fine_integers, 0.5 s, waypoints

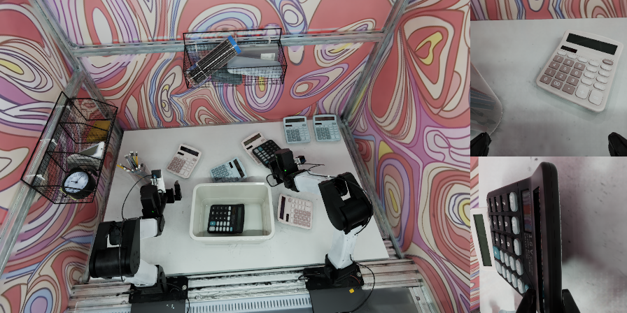R 452 -159 48, 70 16 -70, -64 -31 -71, 16. L 382 304 79, 90 0 -44, -1 -100 -2, 95. Camera -128 24 997, 56 -2 -83, -6 -100 -2
45170,-15851,4792,-20429,13768,-7052,1595,38215,30369,7918,-26543,339,-16642,9519

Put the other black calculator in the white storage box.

43863,-16448,3361,-21032,14114,-6631,0,38233,30378,7945,-26535,337,-16653,9516
